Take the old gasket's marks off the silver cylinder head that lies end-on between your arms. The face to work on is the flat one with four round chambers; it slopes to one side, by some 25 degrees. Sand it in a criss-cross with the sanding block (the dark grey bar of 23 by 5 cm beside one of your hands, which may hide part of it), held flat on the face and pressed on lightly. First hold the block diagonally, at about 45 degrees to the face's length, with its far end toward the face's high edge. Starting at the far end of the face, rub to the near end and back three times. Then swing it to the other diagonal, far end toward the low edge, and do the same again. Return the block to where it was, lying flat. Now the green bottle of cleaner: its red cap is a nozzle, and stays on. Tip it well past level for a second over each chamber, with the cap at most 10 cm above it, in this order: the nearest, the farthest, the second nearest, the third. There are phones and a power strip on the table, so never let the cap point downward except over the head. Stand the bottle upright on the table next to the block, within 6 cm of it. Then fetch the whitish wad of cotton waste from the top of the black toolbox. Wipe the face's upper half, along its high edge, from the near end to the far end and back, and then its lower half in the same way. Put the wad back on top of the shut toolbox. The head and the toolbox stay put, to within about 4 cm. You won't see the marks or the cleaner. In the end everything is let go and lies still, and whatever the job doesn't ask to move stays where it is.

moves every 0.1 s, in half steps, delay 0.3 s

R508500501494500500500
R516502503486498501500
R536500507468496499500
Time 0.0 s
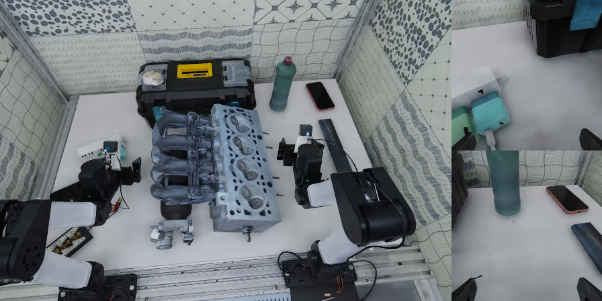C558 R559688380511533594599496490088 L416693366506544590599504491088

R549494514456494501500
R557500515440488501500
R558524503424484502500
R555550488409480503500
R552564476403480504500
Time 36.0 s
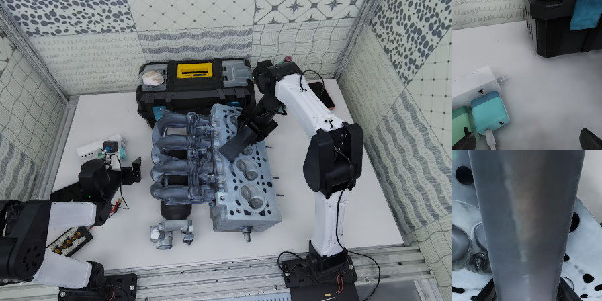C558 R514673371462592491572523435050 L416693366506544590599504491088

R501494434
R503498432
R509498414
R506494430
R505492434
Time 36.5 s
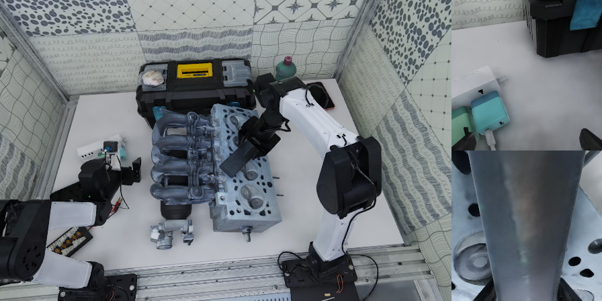C558 R515673357462592491573524436050 L416693366506544590599504491088

R507496432504504498490
R511498417504504498490
R509496433
R509498437504504498490
R511504433504506498490
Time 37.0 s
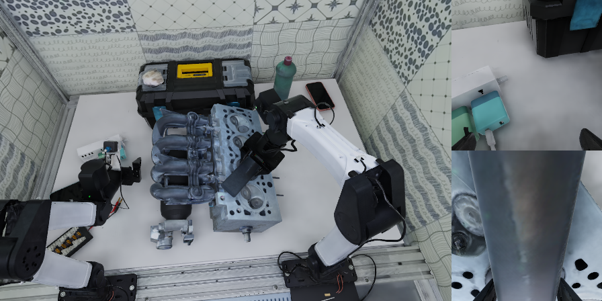C558 R515673342462592490574524437050 L416693366506544590599504491088

R513506417506506498490
R511498437506506500490
R504500498504506498490
R497504558504506498490
R493508592504506498490
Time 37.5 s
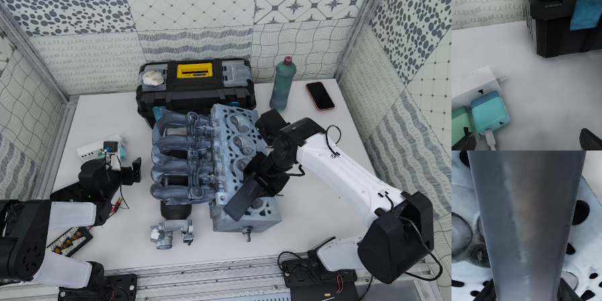C558 R517672326462592490574524437050 L416693366506544590599504491088

R492502578508502501490
R490502573510498501490
R492504576510498501490
R491504594508498501490
R494506574508498501490
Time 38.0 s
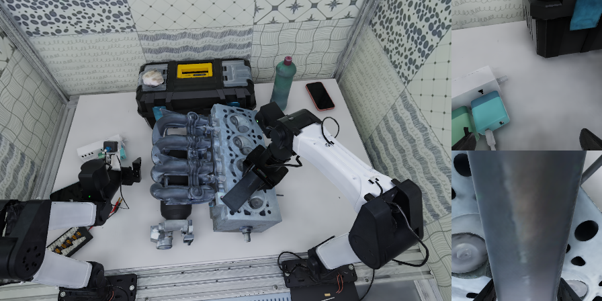C558 R516673334463592489572522434050 L416693366506544590599504491088

R494506572508498499490
R494504572506498498490
R493502588
R496504570506498498490
R501504566
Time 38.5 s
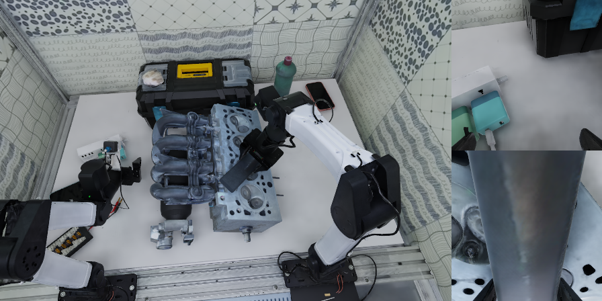C558 R514673348462592491572523434050 L416693366506544590599504491088

R499504566
R496502578
R497506564
R502504550
R505504539
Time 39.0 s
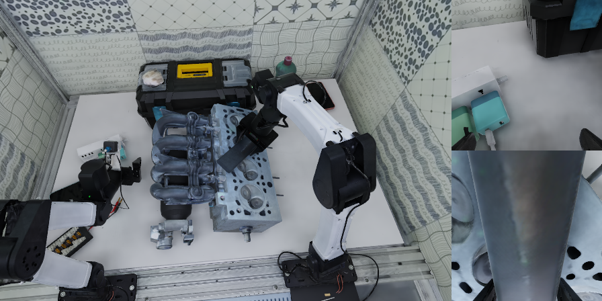C558 R512672364461592492572525435050 L416693366506544590599504491088

R503504540
R503504534
R506506527
R507502517
R507498515
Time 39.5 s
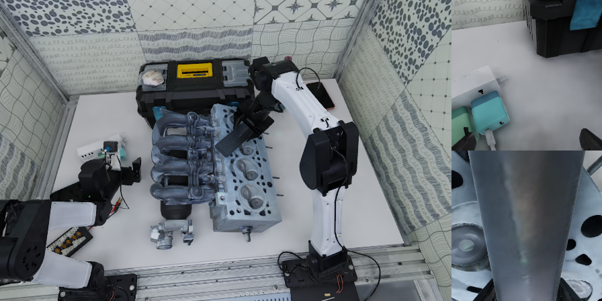C558 R511672375460592493572526436050 L416693366506544590599504491088

R505500514
R505500516
R507502519
R507502517
R507502511
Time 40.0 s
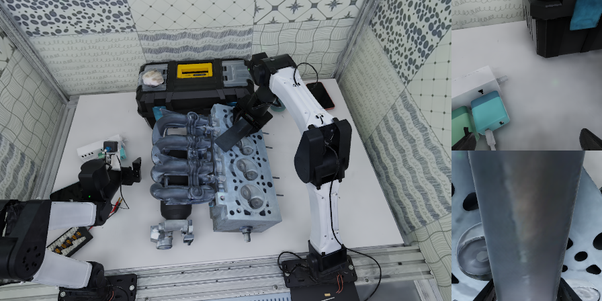C558 R510672379461592492572525436050 L416693366506544590599504491088

R508502505
R508502503
R508502503
R500500500500500500490
hold
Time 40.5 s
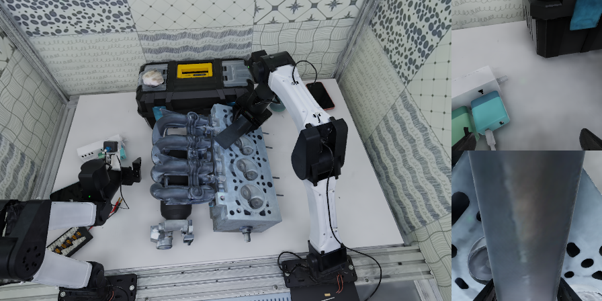C558 R510672381461592492572525436050 L416693366506544590599504491088

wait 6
R508490497
R519482491502498500490
R550462480508494497490
R576442472512490497490
R613438467517482491490
R635438469523476488490
R646466477523468484490
R648500484520460479490
R643524491518456477490
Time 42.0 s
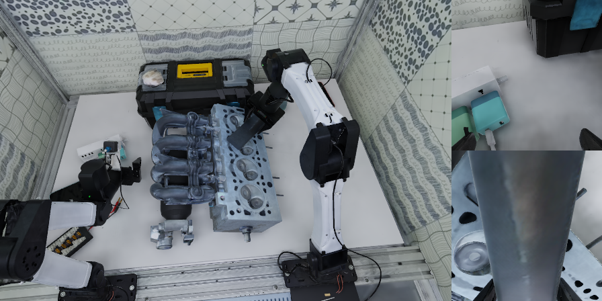C558 R522669380463592493575526439050 L416693366506544590599504491088

R641536495518454475490
R638536501520452475490
R640532507522452476490
R640532511522452476490
R641536513520452474490
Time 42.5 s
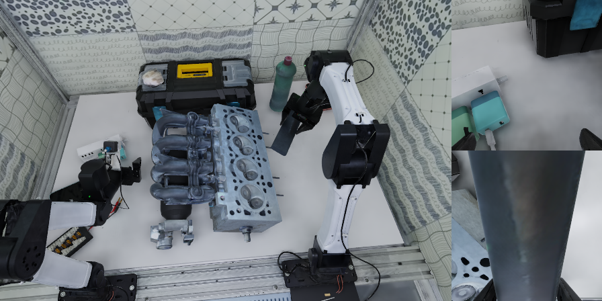C558 R551672379473596495587522455050 L416693366506544590599504491088

R635550513516452473490
R629564512512452473490
R611586513506454474490
R599600516502456474490
R577608518500458476490
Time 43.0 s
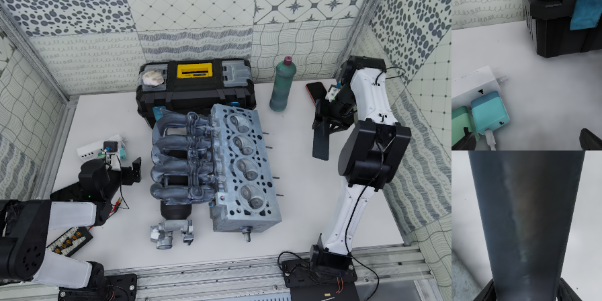C558 R579678382485599503597515479050 L416693366506544590599504491088

R565610519500462478490
R545594516499470482490
R535576511499480484490
R526552506501488486490
R518538501501494488490
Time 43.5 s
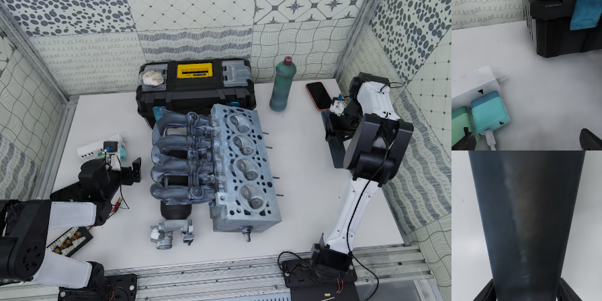C558 R594697384495600500600505502050 L416693366506544590599504491088

R514524497501496492490
R512516495499498492490
R511512493498498494490
R509512491496500494490
R509512489496500494490
